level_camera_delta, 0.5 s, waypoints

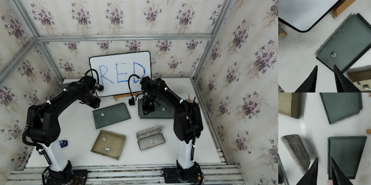R 39 734 475, -21 98 0, -1 0 100, 28. L -281 754 536, 7 96 26, 88 7 -47, 35. Camera 863, 0 76 65, 100 0 0

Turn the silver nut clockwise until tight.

R499500500500500500501 L524522477468541517499
